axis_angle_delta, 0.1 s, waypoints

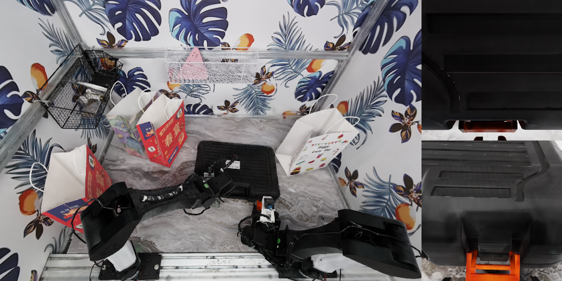R 197 -178 35, 91 -8 -41, -8 -100 3, 54. L 230 41 59, 37 -4 -93, -10 -100 0, 13. Camera -73 44 808, 63 -2 -78, -1 -100 2

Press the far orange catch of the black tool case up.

right position: 0.1 -0.4 0.5; rotation: 0.42 -0.80 -0.44 2.7; gripper: 5.4
left position: 0.1 -0.1 0.1; rotation: -0.45 -0.86 -0.22 0.5; gripper: 1.2
